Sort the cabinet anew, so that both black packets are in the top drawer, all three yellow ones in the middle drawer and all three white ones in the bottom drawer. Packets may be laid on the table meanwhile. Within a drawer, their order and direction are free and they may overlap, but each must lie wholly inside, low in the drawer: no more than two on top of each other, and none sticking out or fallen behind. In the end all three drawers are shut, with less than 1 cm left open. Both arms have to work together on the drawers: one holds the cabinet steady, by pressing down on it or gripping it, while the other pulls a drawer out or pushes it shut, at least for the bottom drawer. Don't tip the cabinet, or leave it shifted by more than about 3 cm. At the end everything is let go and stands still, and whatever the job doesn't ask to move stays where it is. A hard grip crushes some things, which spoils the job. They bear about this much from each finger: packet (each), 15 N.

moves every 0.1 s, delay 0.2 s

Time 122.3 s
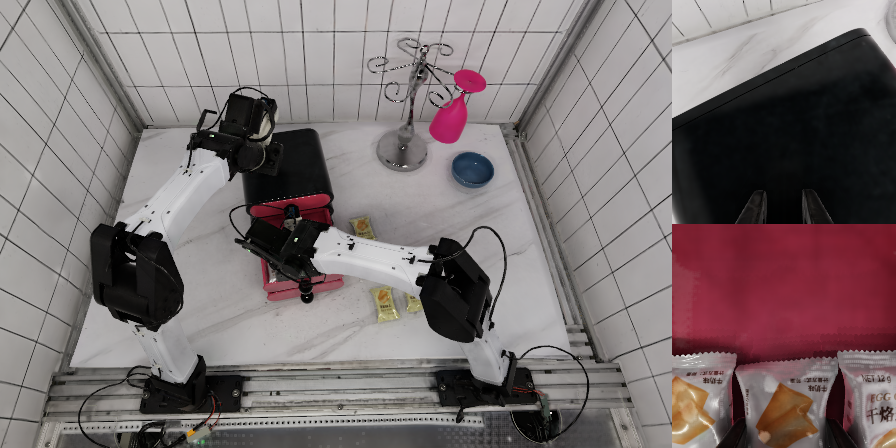C559 R481698342492592538598500519043 L463670395517577561596499474023

L499523494493501503500
L499523494493501503500
L500523494493501503500
L500523494493500502500
L499523494493500502500
L500523494493501502500
L500523494493501502500
L500523494493501503500
L499523494493501503500
L500523494493501503500
R501501499499500499495 L500523494493501502500
R501501499499500499495 L500523494493501502500
R500500499499500500495 L499523494493501503500
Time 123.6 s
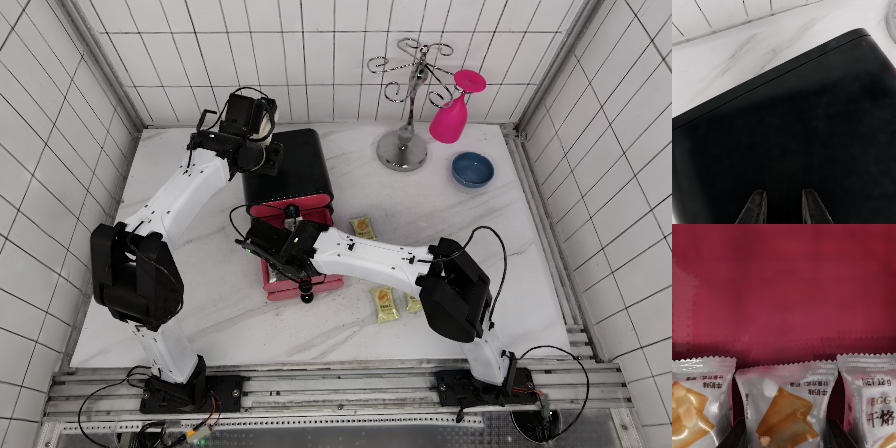C559 R481698342492592539598500518042 L463670395517577561596499474023

L499523494493501503500
L500523494493501503500
L500523494493501502500
L500523494493501502500
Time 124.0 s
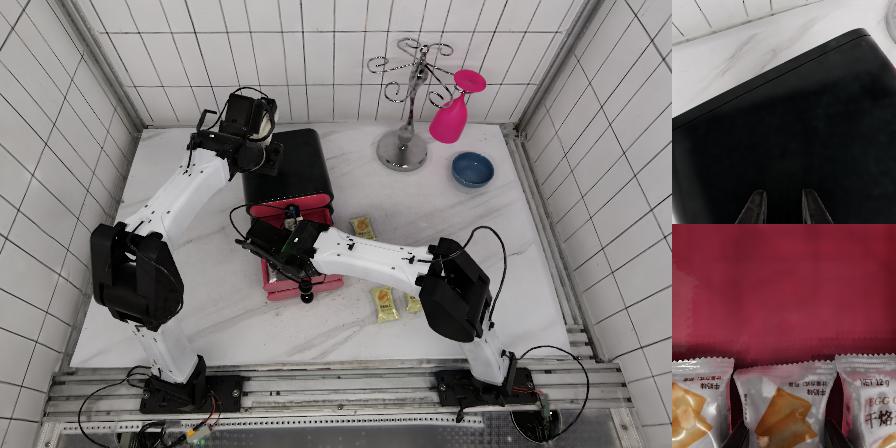C559 R481699342493592539598500518039 L463670395517577561596499474023

L499523494493501503500
L499523494493501503500
L499523494493501503500
L500523494493501502500
L500523494493500502500
L499523494493500503500
L500523494493501503500
R499484500 L500523494493501502500
R500468500 L500523494493501502500
R509448503 L500523494493501502500
R520434504 L500523494493501503500
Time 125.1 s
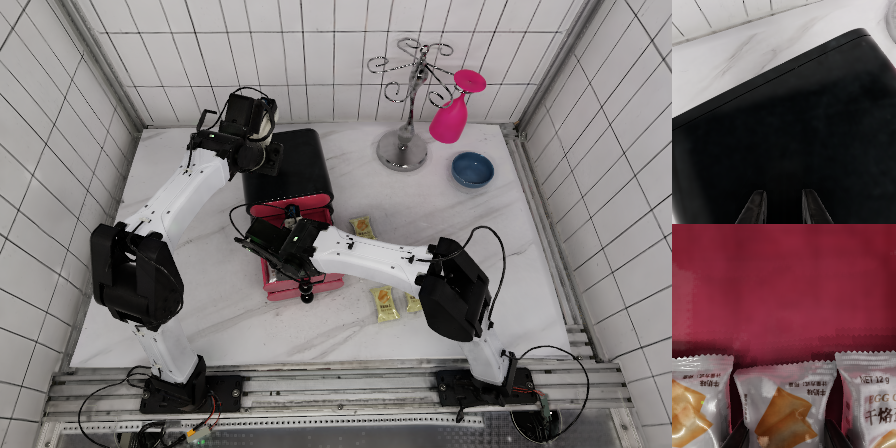C559 R481697342494593536598500518039 L463670395517577561596499474023

R546447509503499500500 L499523494493501503500
R568460514504498501500 L499523494493500503500
R581473517505497501500 L500523494493501502500
R577481520506495503500 L500523494493501502500
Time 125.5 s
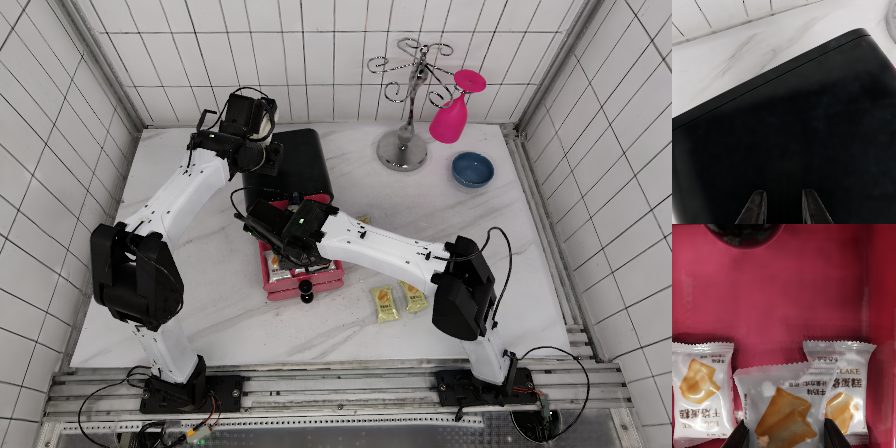C559 R492686343496594534598498517039 L463670395517577561596499474023

R560501523508494505500 L500523494493501502500
R548518524509492506500 L500523494493501503500
R529536524510493506500 L499523494493500503500
R512544526512493506500 L499523494493501503500
